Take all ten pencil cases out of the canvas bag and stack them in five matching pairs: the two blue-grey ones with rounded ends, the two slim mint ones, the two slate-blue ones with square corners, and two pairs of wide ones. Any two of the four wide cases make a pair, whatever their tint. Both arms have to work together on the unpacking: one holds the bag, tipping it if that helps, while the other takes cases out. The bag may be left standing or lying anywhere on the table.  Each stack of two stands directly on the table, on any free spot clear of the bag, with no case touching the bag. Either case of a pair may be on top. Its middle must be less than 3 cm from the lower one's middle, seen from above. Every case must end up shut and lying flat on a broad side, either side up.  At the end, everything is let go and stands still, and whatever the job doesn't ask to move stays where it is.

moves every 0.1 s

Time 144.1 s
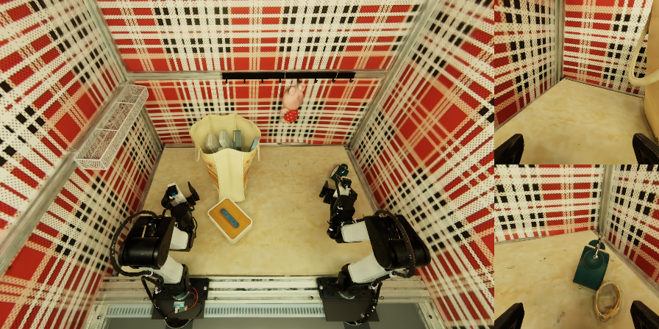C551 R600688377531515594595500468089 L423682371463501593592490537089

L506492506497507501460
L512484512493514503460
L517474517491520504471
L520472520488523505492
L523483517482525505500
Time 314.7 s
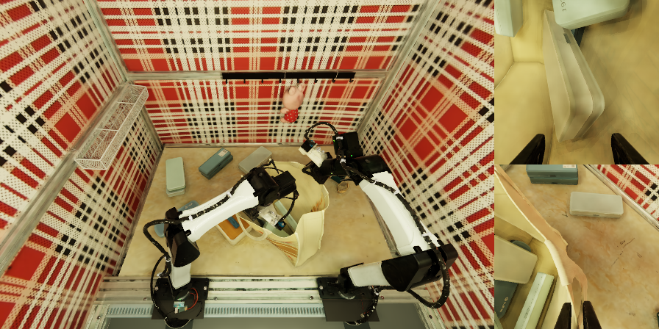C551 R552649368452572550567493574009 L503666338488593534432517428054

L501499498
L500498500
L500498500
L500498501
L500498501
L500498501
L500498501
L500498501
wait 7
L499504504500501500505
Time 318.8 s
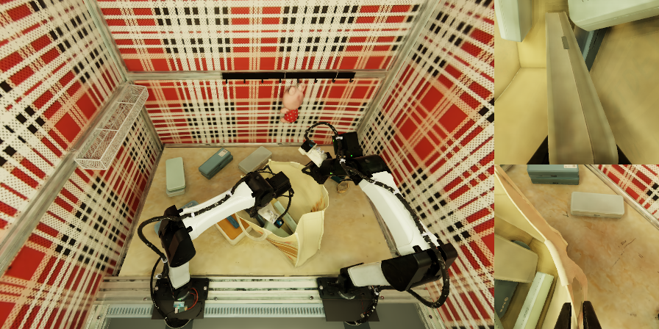C551 R552649367452572549566494574009 L504675345493592538432523430035

L490507492495499506466
L490507492495499506467
L490507492495499506467
L489498488495499506490
L489488483496500505490
L489480479496500505490
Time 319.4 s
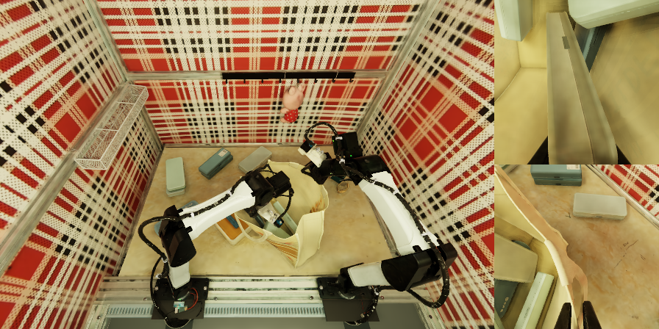C551 R551649367450572548565494576009 L503673344492593536433522429034

R503499501 L490473477497501504490
R505500502500503499493 L491466480500501501490
R505500502500503499493 L492463483503501498490
R505499502500503499493 L493455489508502493490
R504499502 L496444493512503488490
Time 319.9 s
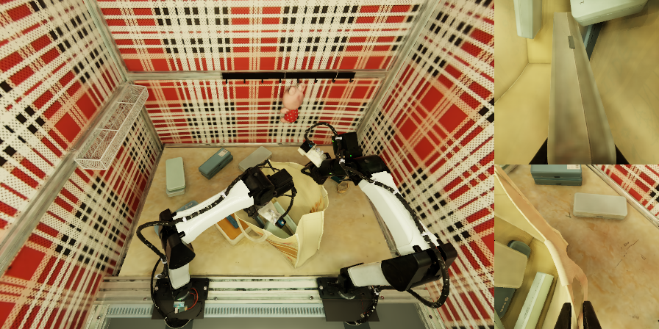C551 R551649367451572548566495575009 L504663339495592538433525430033

R504499502 L498434493516504483490
R503498501 L502430494518504479490
R501498500 L505429494520505476471
R497498499 L513425497522505472471
R496498498501497500493 L515422499523505468471
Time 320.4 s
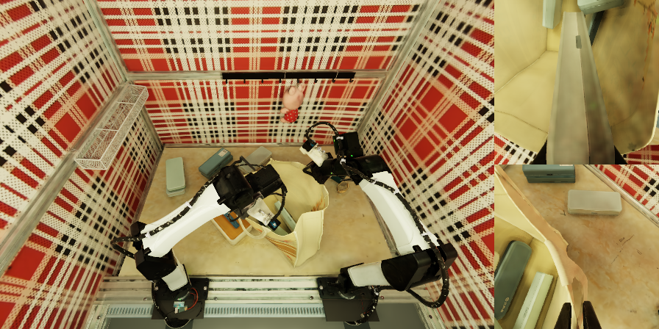C551 R553650368453573550569495572009 L499645333511588547435542436031

R496498498501497500493 L516418501524505466490
R496498498501497500493 L513416504525504465490
R496498498501497500493 L511413506525503464490
R496498498501497500493 L513428509522502469490
R497499498 L508426514523501469490
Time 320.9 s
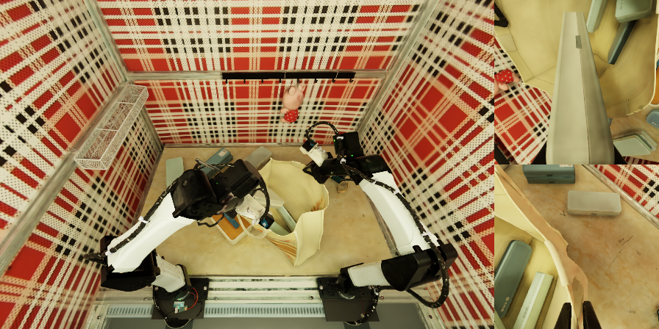C551 R553649368453573550569494573009 L497627330533575557445564447031

R498499499 L504422518524500468490
R498499499 L506431517521500471490
R498500499 L508442513518500476490
R498500499 L514454510514501480490
R498500499 L516461510512501483490
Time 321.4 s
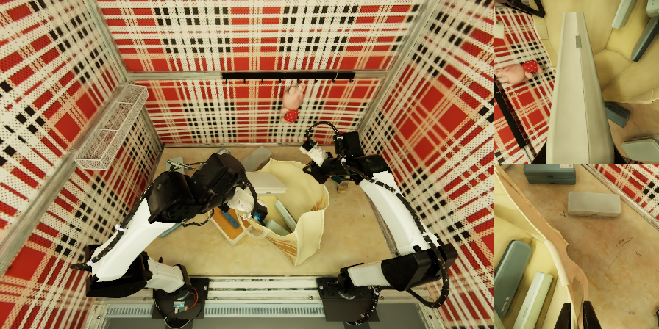C551 R553649368453572550568494573009 L494618332541565564454575453031

R499501499 L516462510512500483490
L515463510512500484490
L514464509511500484490
L513467507510500485490
L511470506509500486490
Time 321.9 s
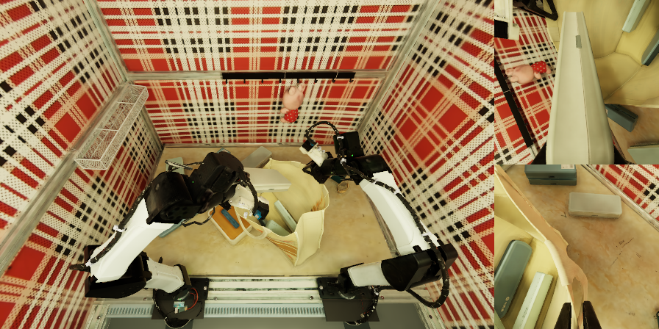C551 R553649368452572550567493574009 L496615333545560566458580457031

L510475506507499488490
L508481507506499491490
L508487506504499494490
L506491505503499496490
L504495503
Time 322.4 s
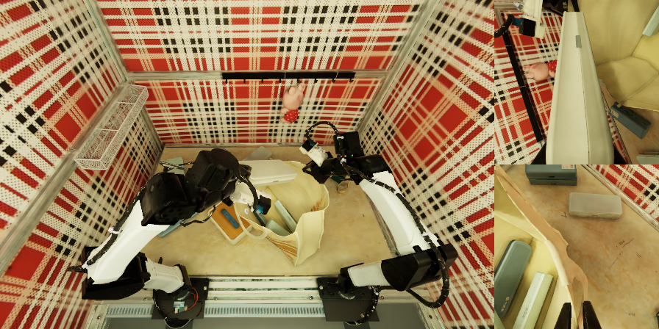C551 R553649368452572550567493574009 L498610334550552569465585461031

L503498502
L502500501
L502502500
L501502500
hold
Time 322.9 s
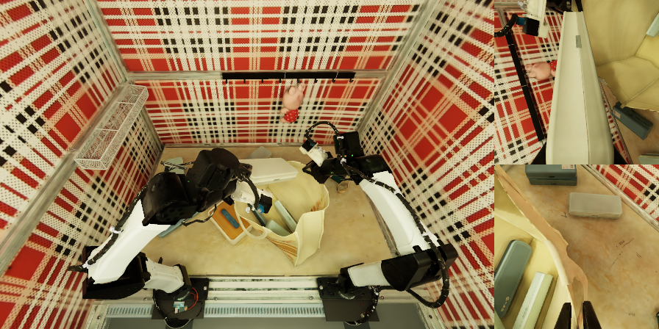C551 R553649368452572550567493574009 L498609334550551570466586461031

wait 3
L490486509504499494490
L480472520509497488490
L476472532511495487490
L479477535511496488490
L489485536510498491490
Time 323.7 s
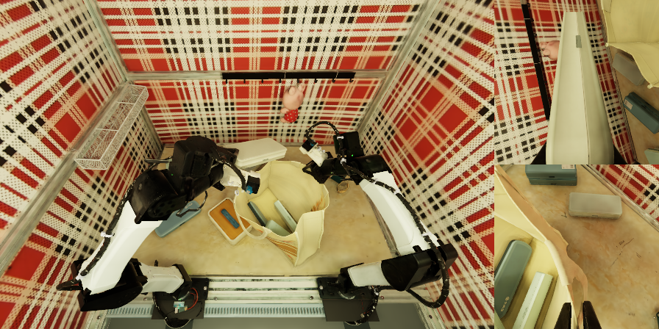C551 R553649368452572550567493574009 L489603346546539580479592466031

L499497539507500494490
L504504540505501496490
L507508542504502497490
L509506529503503498490
L509510528502503499490
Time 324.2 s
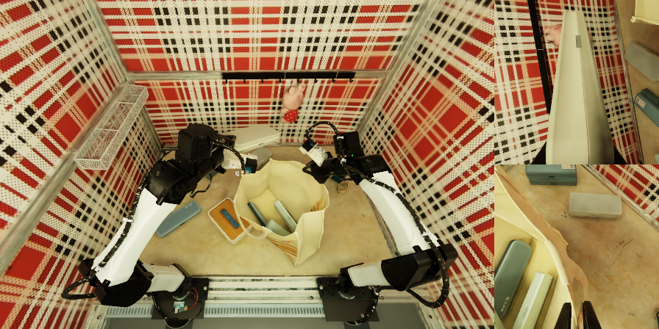C551 R553649368452572550567493574009 L488606361543535583484594469031

L508512528502503499490
L505518536502502500490
L505516528
L507519527500502501490
L507519527
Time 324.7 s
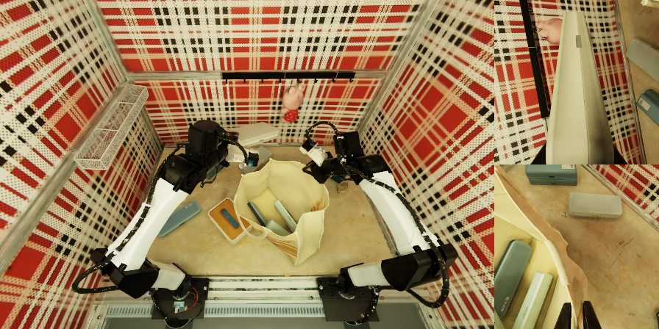C551 R553649368452572550567493574009 L489613372542536584483593468031

L505523533501502501490
L504521526
L505522526500502502490
L505522526500503502490
L503526531500502502490
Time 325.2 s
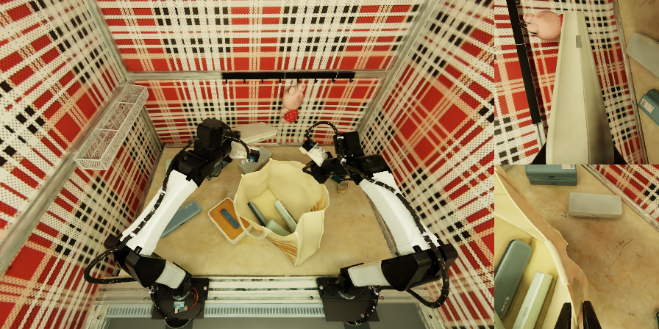C551 R553649368452572550567493574009 L490621383540538584481593468031

L503524525
L503528524499502502490
L504527525500503502490
L503530530500503502490
L503525524
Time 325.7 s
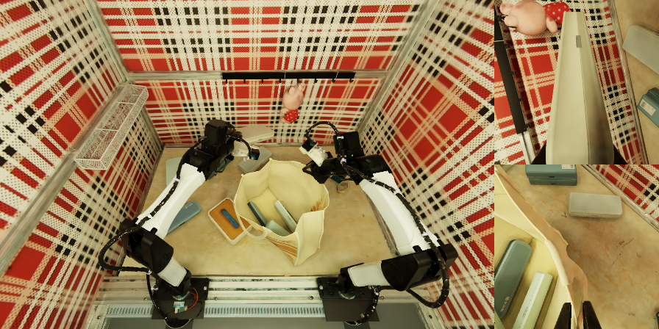C551 R553649368452572550567493574009 L490632394537541583477591465031

L503528523499502502490
L504528523
L504532528500502502490
L503529523
L504531522499502502490
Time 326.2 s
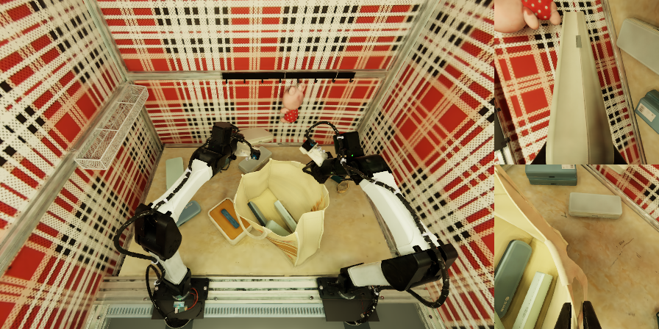C551 R553649368452572550567493574009 L491643403535544583475590464031

L505530521500502502490
L506534526501502502490
L503530520
L503534520500501503490
L504533520500500503490
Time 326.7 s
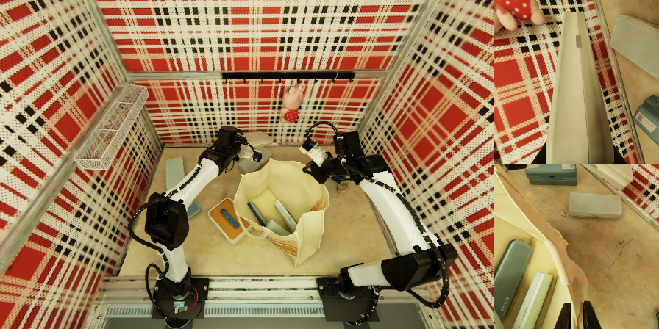C551 R553649368452572550567493574009 L494654411535545582472589463031

L507536524501500503490
L505530519
L506529518501500503490
L507526519503499503490
L508527522503499503490
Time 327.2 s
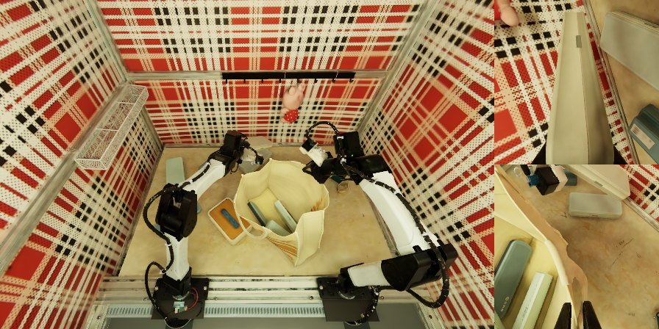C551 R553649368452572550567493574009 L496668418532547582469587462031

L506524519502499502490
L508519516503500502490
L508510513504500501490
L509506513505500501490
L508506512504500501490
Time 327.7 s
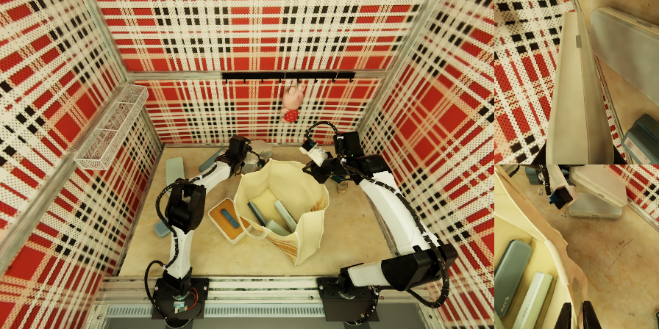C551 R553649368452572550567493574009 L498678423529549582466586461031

L506507510503500501490
L505505509
L505504508
L505503507
L506504507503500500490
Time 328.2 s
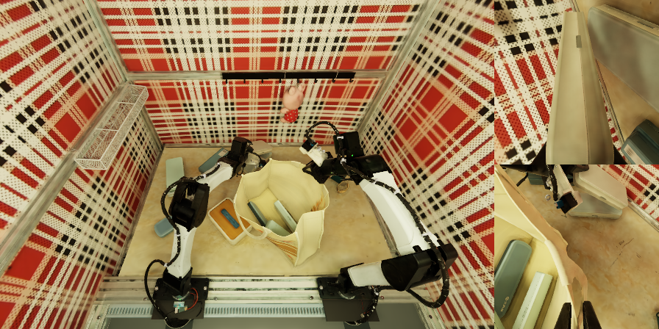C551 R553649368452572550567493574009 L499681425528548583466586462031

L506505507
L505503506
L504500504
L502497503
L502496503
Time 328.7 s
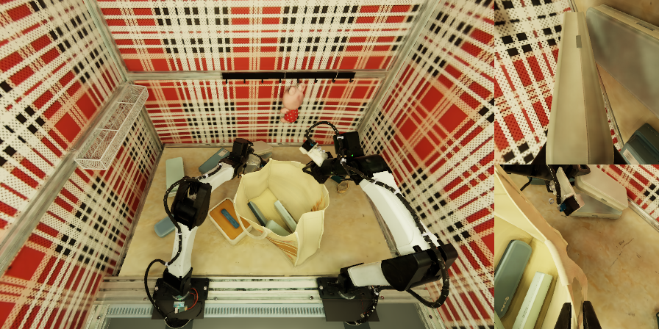C551 R553649368452572550567493574009 L500683426527547584466586462031

L502497503
L502498502
L502498502
L502499502
hold
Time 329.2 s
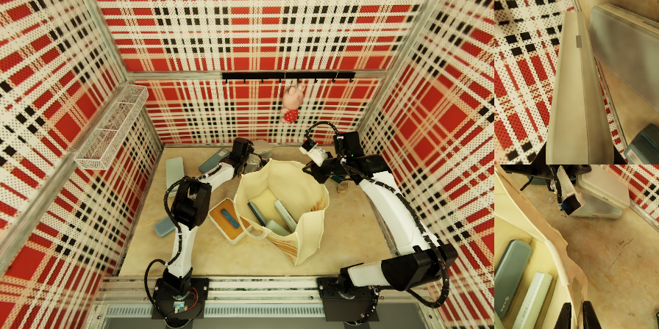C551 R553649368452572550567493574009 L500682427528546584466587464031

hold
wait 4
L500506501498502501490
L499510503497503502490
L499513502497503502490
L499515500496502501490
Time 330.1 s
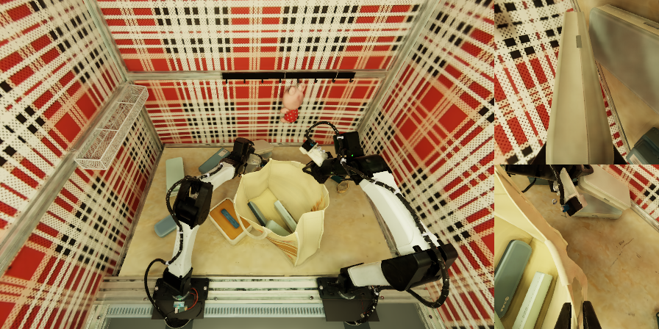C551 R553649368452572550567493574009 L501684428528546584464586464031

L499513498496502501540
L498510498497501500540
L495521495497501500533
L493536493
L491549491497501501500
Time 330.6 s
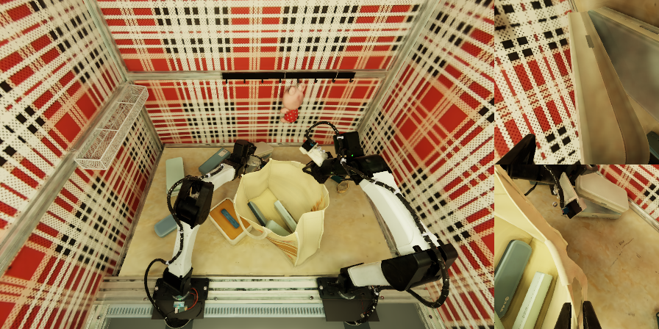C551 R553649368452572550567493574009 L501687427529546584464587465069

L490556490496501501500
L484543486496501501500
L478527481
L473500478
L472475476
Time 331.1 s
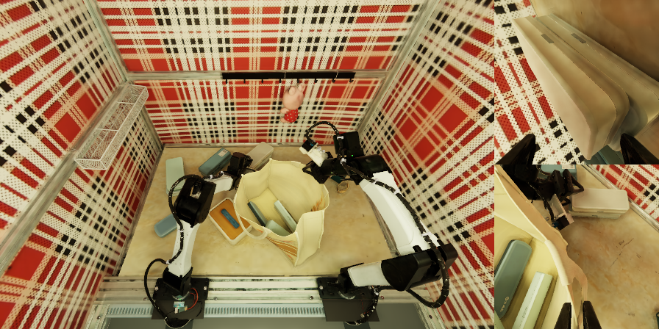C551 R553649368452572550567493574009 L495702421528550582463584461069

L477446475499502499500
L483430475497504498500
L489427471492506499500
L493433466486508499500
L494439461483509500500
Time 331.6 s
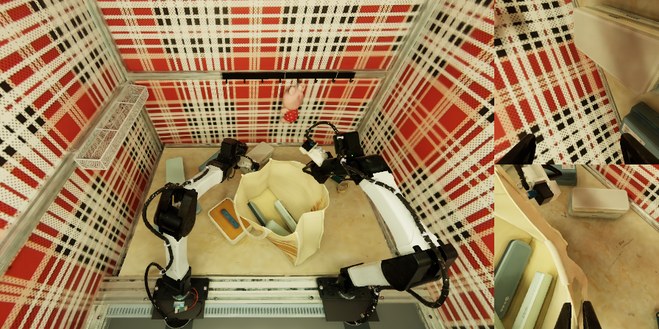C551 R553649368452572550567493574009 L492671416534547582465587465069

L494447455480510501500
L494454447478510501500
L495458442477510502500
L499464433478511502483
L504467426479511503483
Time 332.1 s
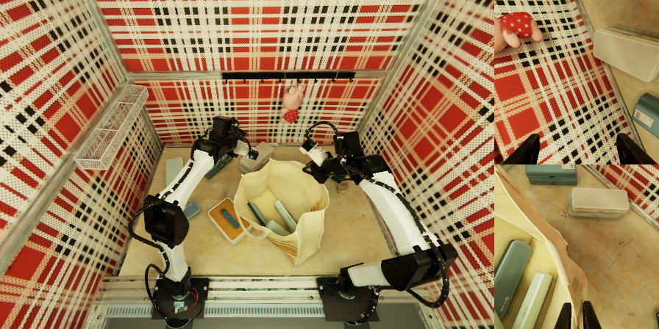C551 R553649368452572550567493574009 L493645404542555572462583459058

L510474419480512504490
L516476415481512504500
L513485421482511505500
L508492429483509505500
L504497436484507505500
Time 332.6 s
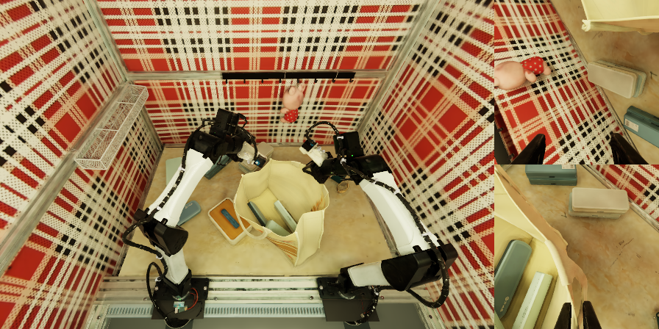C551 R553649368452572550567493574009 L501631382550564559453577457053

L499502449485505504500
L502504449486505504500
L504505448486506504500
L510505443485507505500
L505503452488505504500
